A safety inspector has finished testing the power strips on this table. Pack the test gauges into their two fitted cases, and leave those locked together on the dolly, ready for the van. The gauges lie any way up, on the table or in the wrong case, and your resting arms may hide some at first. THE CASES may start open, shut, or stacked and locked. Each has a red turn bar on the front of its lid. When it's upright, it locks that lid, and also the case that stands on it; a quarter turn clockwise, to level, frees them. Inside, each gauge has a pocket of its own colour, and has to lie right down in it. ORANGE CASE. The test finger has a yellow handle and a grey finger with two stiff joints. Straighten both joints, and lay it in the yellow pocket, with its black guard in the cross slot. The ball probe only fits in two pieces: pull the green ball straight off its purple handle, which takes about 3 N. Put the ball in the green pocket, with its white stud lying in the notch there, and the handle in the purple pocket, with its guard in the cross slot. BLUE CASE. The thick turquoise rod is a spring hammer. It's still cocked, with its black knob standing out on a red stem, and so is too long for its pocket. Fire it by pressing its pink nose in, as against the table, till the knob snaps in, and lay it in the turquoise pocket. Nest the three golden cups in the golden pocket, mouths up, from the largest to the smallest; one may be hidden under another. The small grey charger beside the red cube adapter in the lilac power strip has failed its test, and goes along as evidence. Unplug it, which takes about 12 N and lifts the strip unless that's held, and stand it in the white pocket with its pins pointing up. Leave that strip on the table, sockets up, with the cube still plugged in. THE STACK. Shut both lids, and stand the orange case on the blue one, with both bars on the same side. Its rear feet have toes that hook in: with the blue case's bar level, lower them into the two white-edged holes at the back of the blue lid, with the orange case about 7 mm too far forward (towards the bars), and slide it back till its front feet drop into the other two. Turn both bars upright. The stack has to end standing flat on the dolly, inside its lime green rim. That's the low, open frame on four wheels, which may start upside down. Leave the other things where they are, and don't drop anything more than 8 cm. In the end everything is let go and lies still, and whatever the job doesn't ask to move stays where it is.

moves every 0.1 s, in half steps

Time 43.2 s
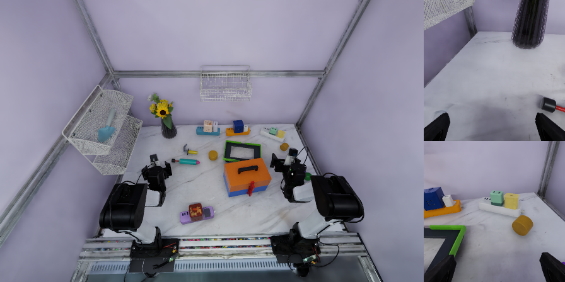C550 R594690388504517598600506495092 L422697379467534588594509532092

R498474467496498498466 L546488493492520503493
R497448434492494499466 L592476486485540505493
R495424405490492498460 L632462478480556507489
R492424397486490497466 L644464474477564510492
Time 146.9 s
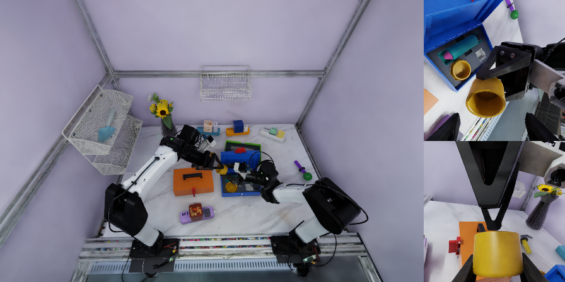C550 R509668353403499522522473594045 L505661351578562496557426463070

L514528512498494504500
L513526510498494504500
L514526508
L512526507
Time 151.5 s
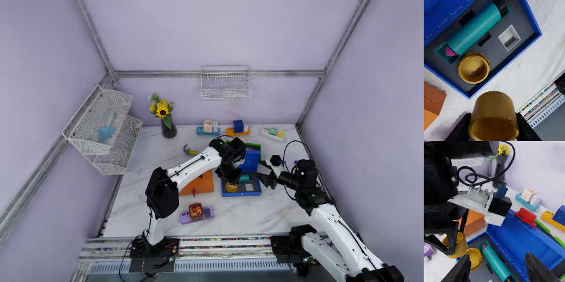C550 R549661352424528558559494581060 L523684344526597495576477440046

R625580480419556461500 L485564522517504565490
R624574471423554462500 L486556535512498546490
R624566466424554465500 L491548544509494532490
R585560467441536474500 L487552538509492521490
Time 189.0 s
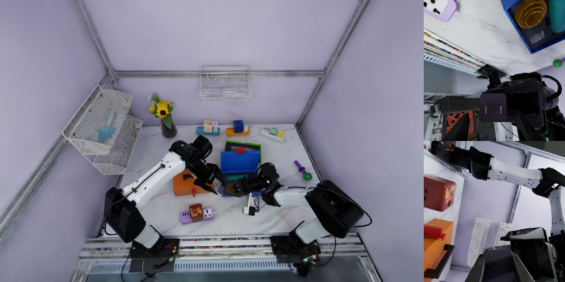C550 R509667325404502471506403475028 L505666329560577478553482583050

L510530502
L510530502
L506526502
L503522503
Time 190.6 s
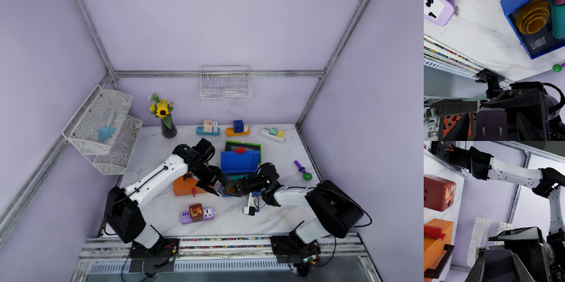C550 R509667325404502471506403475028 L507670330559578479552483584050

L500500500500500500463
L500500500500500500463
L500500500500500500479
L500500500500500500487
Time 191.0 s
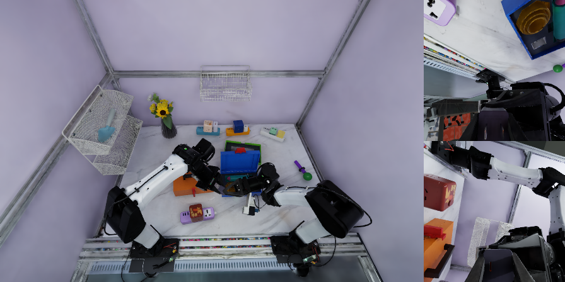C550 R509667325404502471506403475028 L507670329559578479552484584028

L500500500500500500487
L500500500500500500487
R500500500500500500516
R500500500500500500516
R526500506500500500513
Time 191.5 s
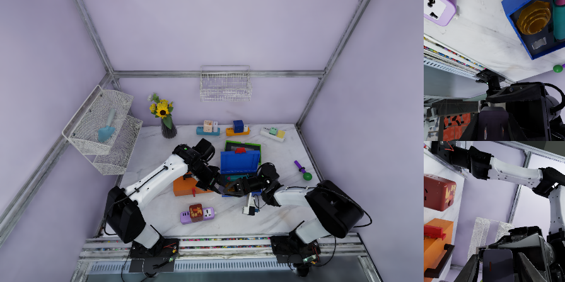C550 R509667325404502471506403475043 L507670329559578479552484584028

R552500515
R577502518491508496500
R587502509480510492500
R579500497461520489500
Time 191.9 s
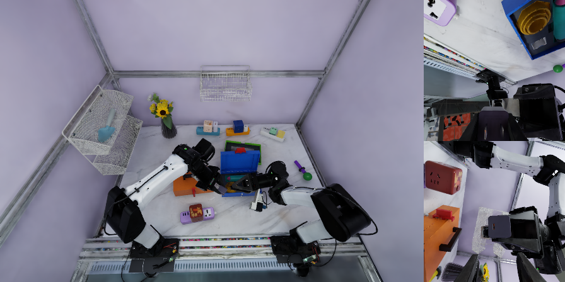C550 R520667331402502481502403477043 L507670329559578479552484584028

R569502496443528486500
R564512498429536484500
R561518503421542483500
R559524513414548482500
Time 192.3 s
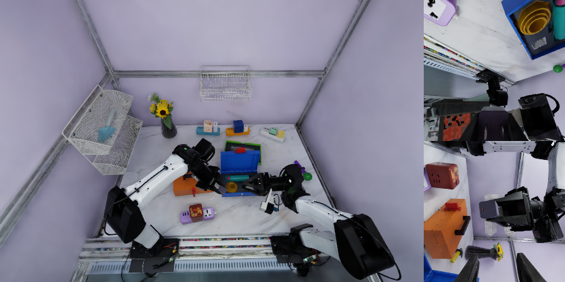C550 R531663332400504498496400499043 L507670329559578479552484584028

R560534516409550485500
R560542516406552488500
R562542517405554489500
R563536515408554493500
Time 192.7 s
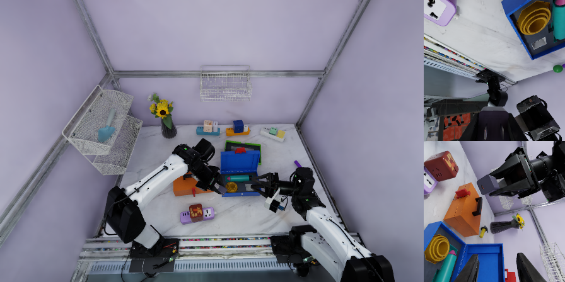C550 R540665335403513522495406535043 L507670329559578479552484584028

R563528515412556494500
R563528510413556497500 L514508508512508507490
R562528508414556499500 L527518513524516516490
R564528507418558501500 L546528525541524527490
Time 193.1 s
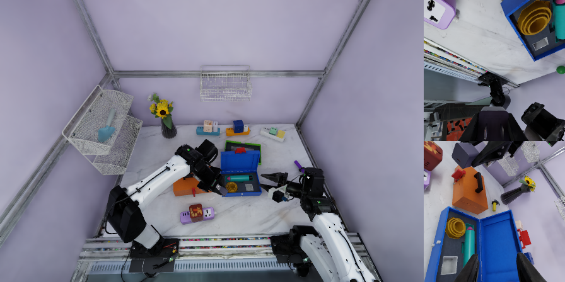C550 R551665340414526543508423564043 L509672329554582480557482580028

R565526505421558503500 L557538540554530537490
R566526503423560503500 L559544552563532543490
R565522500427562505500 L556546558566532544490
R565520500429562506500 L554546563568532545490
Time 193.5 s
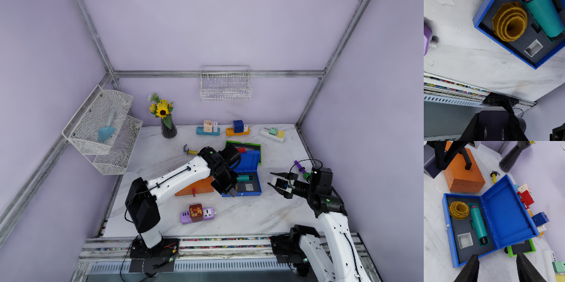C550 R561667342429542556531446579043 L520677332535593495574475562028

R566522501431564506500 L552544564570532546490
R568522504432566507500 L551544566572534546490
R568522502434568508500 L551542566573534549490
R568518502439570507500 L553538567573534549490
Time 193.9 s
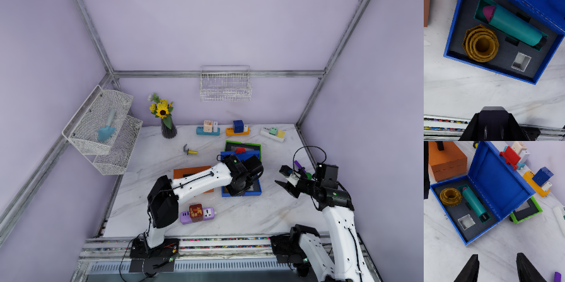C550 R572668345447559561556471577043 L530684337516596521589477538028

R570516503441570506500 L554536569573534549490
R571514501445572503500 L552534569573534549490
R573512502445572503500 L552532569573534549490
R572510499447574502500 L546528566565530542490
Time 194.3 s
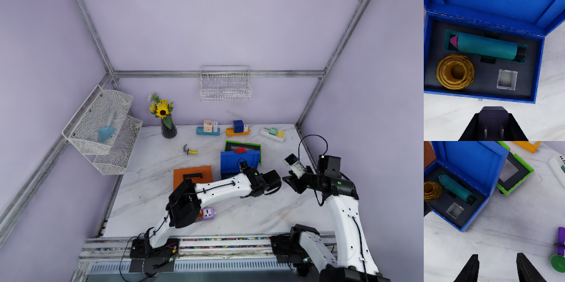C550 R582670347466574557579490560043 L540691343503588547598488515028

R572510499450574501500 L543522563557524536490
R572510497453574498500 L533516561542514524490
R573508495454574496500 L529514555530508517490
R551504491468554498500 L517528544520504510490
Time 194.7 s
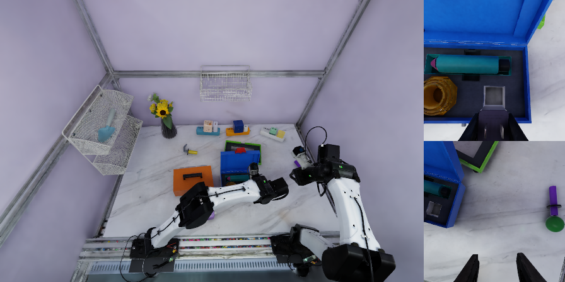C550 R593671349484587546595500532043 L546695347500579561600496505028

R531502489481534499500 L510542534514502508490
R514504482489520500500 L501538529512500507490
R505500487496512500500 L497534524510500508490
R504496491497508501500 L493526523509500510490
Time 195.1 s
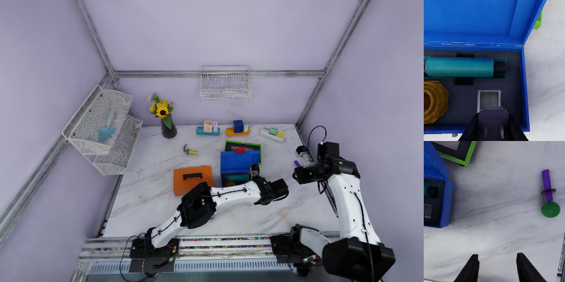C550 R595672348490590542598501522043 L548698348502578563600495503028

R502496494 L493522523507498509490
R500494496 L489522521506498511490
R501494498 L489522521506498511490
R501496498 L491518518507498509490
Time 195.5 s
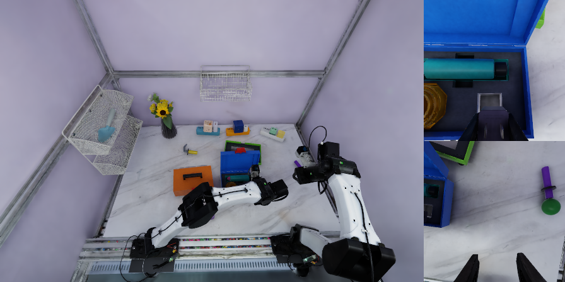C550 R595672347490590541598502520043 L547699349500577564600497503028

L494506515504498506490
L496496509
L500494504
L504494502
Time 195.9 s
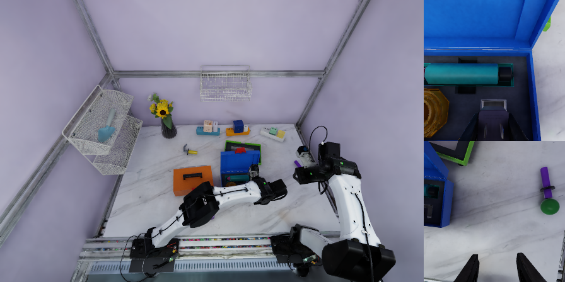C550 R596672347490590542598501520043 L546701351497576565600500504028

L504494500
L503496499
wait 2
L500504500
L499510502
L498514504
L497514503
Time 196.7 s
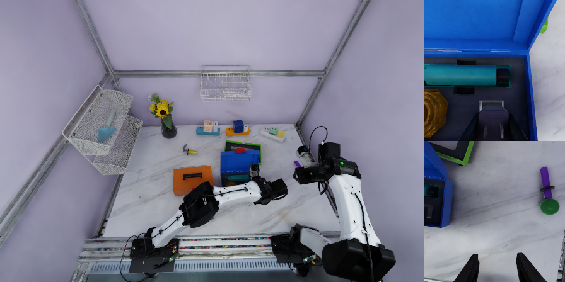C550 R596672347490590542598501520043 L547700352498575566600499504028

L495514502
L494514500
L493516497
L493516497
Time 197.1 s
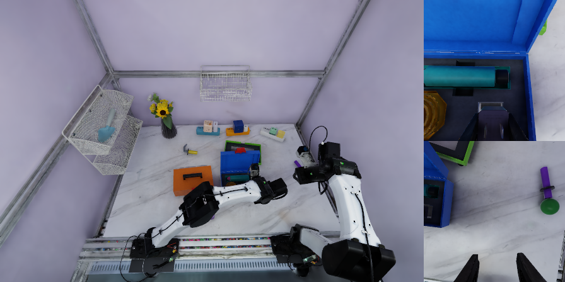C550 R596672347490590542598501520043 L547700352498575566600499504028

L493516497
L493514497
L494508498
L498504499
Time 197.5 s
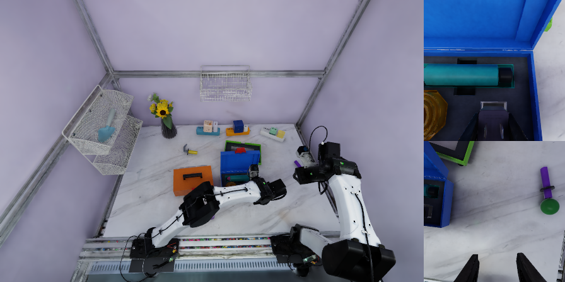C550 R596672347490590542598501520043 L546702352497576565600500504028

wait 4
L501508498
L501516498
L501514498
L501516498
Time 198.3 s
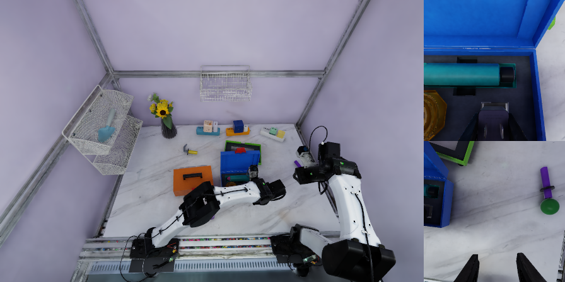C550 R596672347490590542598501520043 L546703352497576565600500504028

L500516500
L500516500
L500518500
L502520501
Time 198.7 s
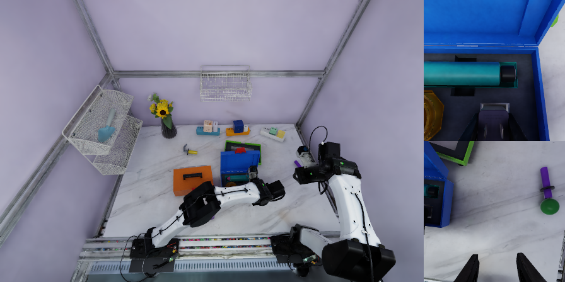C550 R596672347490590542598501520043 L546705352497576565600500504028

L500518500
L501514498
L501508498
L501506498
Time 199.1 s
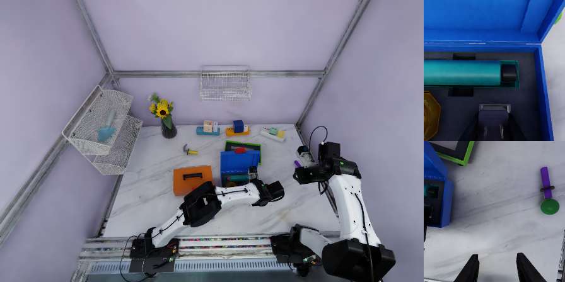C550 R596672347490590542598501520043 L546706352497576565600500504028

L501506498
L501504498
L501504498
L501504498
hold
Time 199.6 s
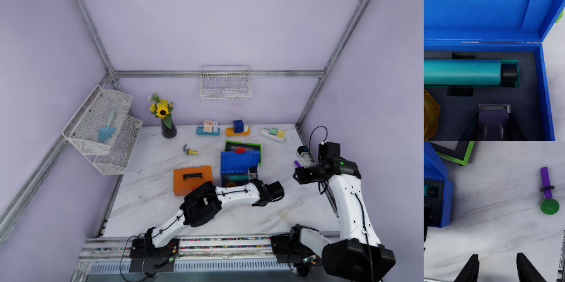C550 R596672347490590542598501520043 L546707352497576565600500504028

hold
hold
hold
L500500500500500500514
L500498500500500500514
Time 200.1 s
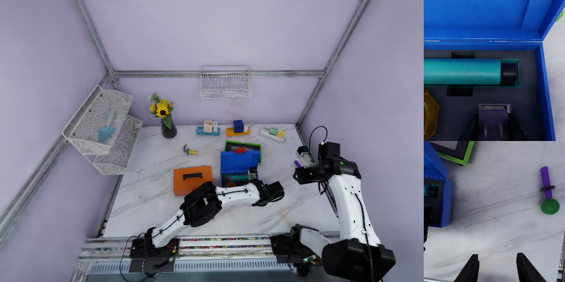C550 R596672347490590542598501520043 L546707352497576565600500504034

R497500501 L500498500502500501511
R497498503
R483496510 L502476490
R472494517 L502456479
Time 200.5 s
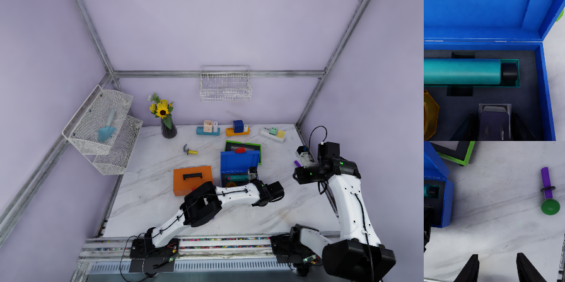C550 R594672347489590542598502521043 L545707352497576565600501504040

R449490529500504500500 L497430471
R438486542500510500500 L491406468
R420476558503516499509 L459400473498494484495
R411466570505522498509 L428390481494488472495
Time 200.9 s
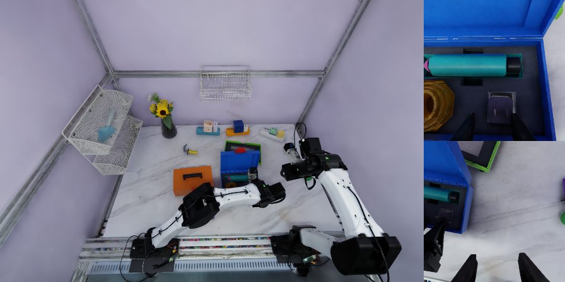C550 R580671352486591539597504525049 L542702348495577563600503504037

R404462577505528498510 L397390488488480454486
R402464581505530498505 L385400501484474439489
R400464582505532498507 L385416507479470431484
R399466580507532499505 L393426504477470428489
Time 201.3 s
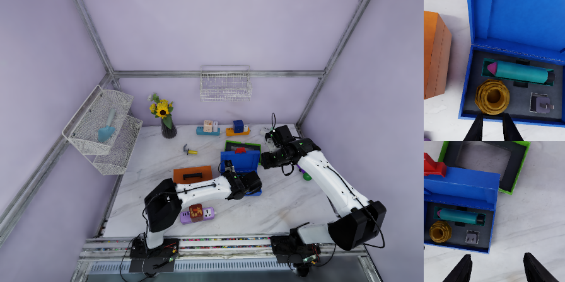C550 R561667363488591540598504521059 L518690348504583556597483519018

R397466577508530497500 L401436499476474426486
R399468573504528495500 L405444494476476426492
R400470571502528494500 L402456492476476426490
R401474568502526494500 L403462493476478426495
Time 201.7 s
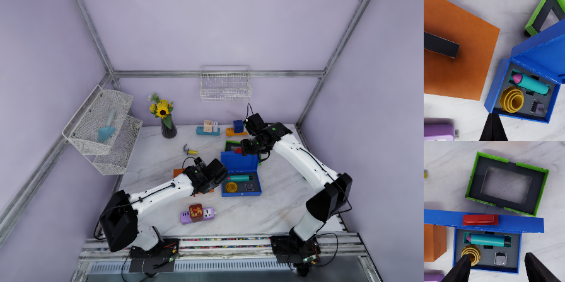C550 R540662376489590543599506513060 L496685349521585548581458540000

R443486539500522494500 L404474491478480426500
R486496514499518491500 L406480492478482426500
R517502496497514490500 L409490491480486427500
R520498498499512491500 L409496491482488428500
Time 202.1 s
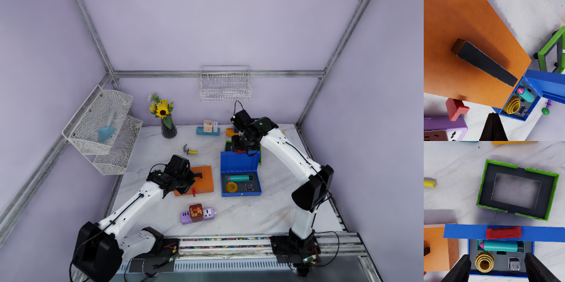C550 R533662379491590542599505509060 L473687349538582543553443563000

R514494502501510492500 L414500489486492429500
R513494505503508493500 L420500489487496430500
R509496506503506493500 L447500498494504441500
R507504505500504494500 L469504507498510452500
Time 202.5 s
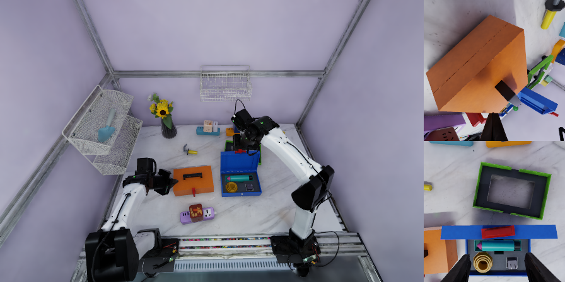C550 R535660379495590544600503506060 L454691351553574542524439576000

R503508503 L501510518505516467500
R501506503 L516510530509516478500
L518498529514512486500
L515486521516508492500
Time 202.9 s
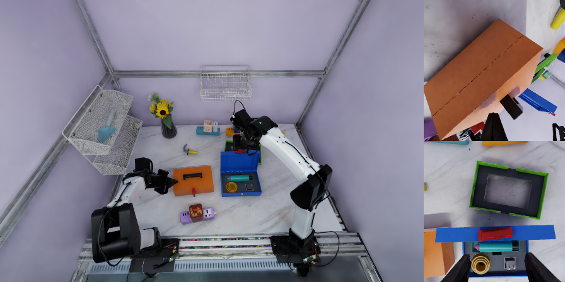C550 R535661380497590543600501504060 L454696353562569537521440577000

L514476514516506493500
L512478507514506493500
L514480503511506494500
L513480501509506493500
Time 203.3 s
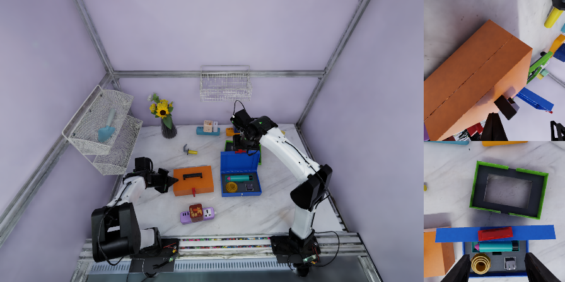C550 R535661380497590543600501504060 L454695355563567539521437575000

L511484500509506495500
L507488499506504496500
L504492500
L503496499
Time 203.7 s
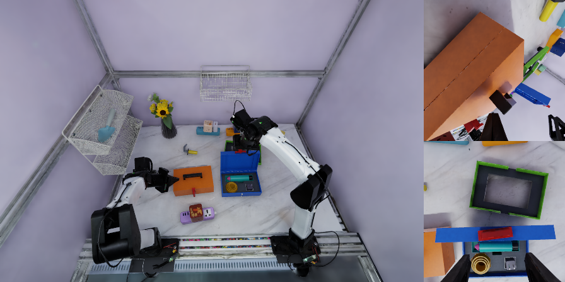C550 R535661380497590543600501504060 L455694355565565540521434572000

hold
hold
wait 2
R497514507
R497526514
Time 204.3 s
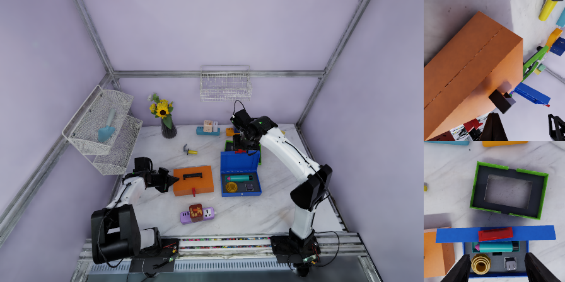C550 R535661380497590544600502504060 L455694355565564540521434572000

R496538516
R497538512
R499534513
R498528514
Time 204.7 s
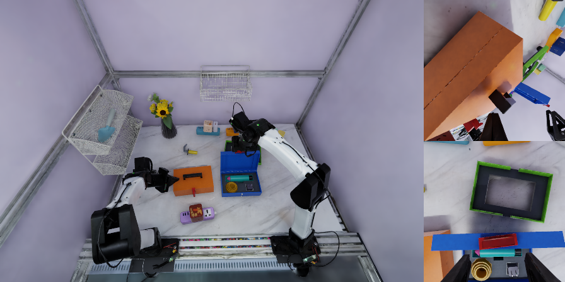C550 R535665381497590544600502504060 L455694355565564540521434572000

R499530513
R500532511
R500534511
R500534511
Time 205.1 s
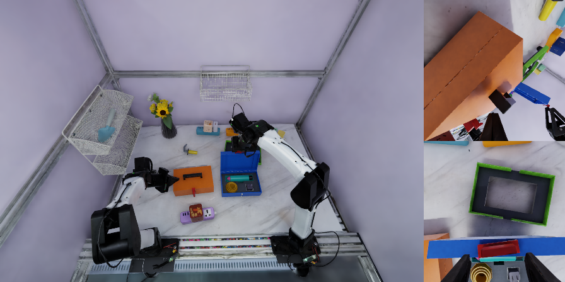C550 R534668383496589545600502504060 L455694355565564540521434572000

R501530509
R500526504
R501522503
R499520502
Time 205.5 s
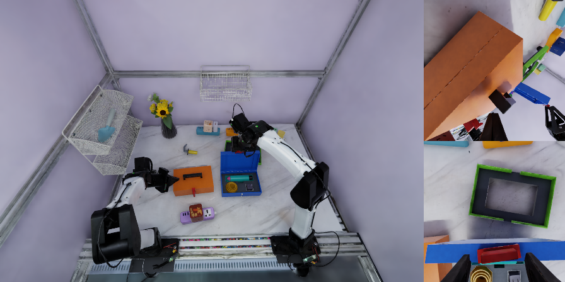C550 R534668384496589545600502504060 L455694355565564540521434572000

R500522500
R500522500
R501518498
R500512500
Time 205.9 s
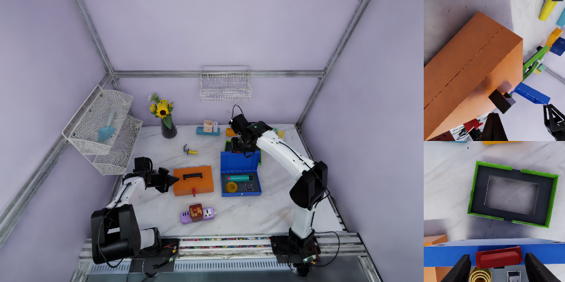C550 R534671384496590544600502505060 L455694355565564540521434572000

R500504500
hold
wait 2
R501500498500500500495
R501500498500498500495
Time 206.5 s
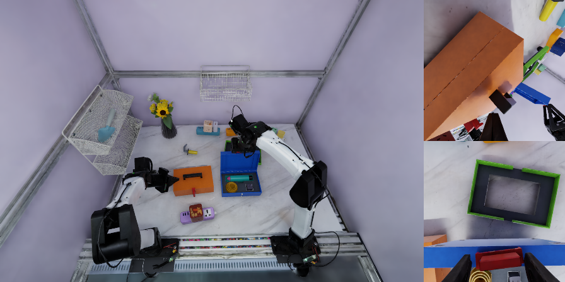C550 R534671384496590543600502505057 L455694355565565540521434572000

R500498500500500500495
R500496500502500501495
R502496501502500501495
R500496500502500501495
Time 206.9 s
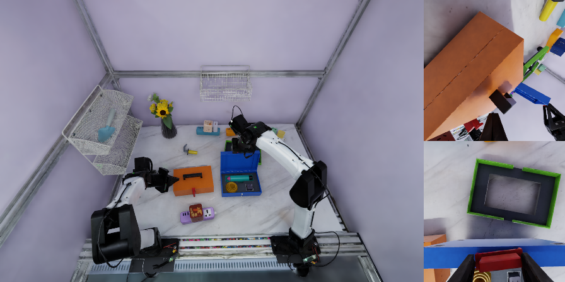C550 R534672384496590543600502505050 L455694355565565540521434572000

R502494501502500501495
R500494500502500501495
R500494500502500501495
R500494500502500501495
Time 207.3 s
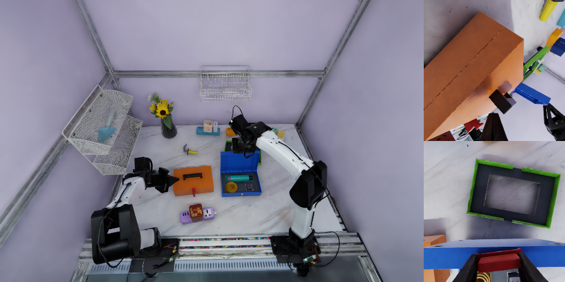C550 R535672384496590543600502505044 L455694355565565540521434572000

R500494500502500501495
R499494497502500501495
R499496497502500501495
R498496499502500501495
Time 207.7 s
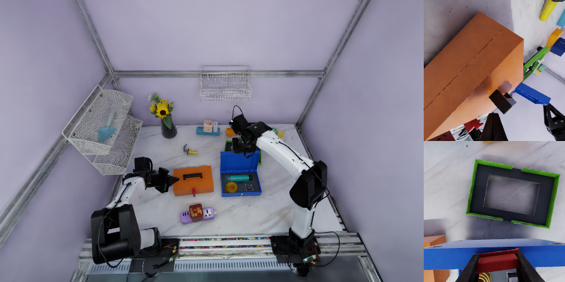C550 R535672384496590543600502505040 L455694355565565540521434572000

R500496500500500500495
R500496500500500500509
R500496500
R500496500
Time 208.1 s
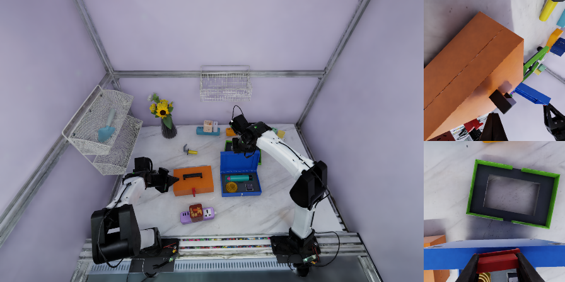C550 R535672384496590543600502505041 L455694355565565540521434572000

R500496500
R500496500
R500496500
R500496500
R500496500
R500496500
R500496500
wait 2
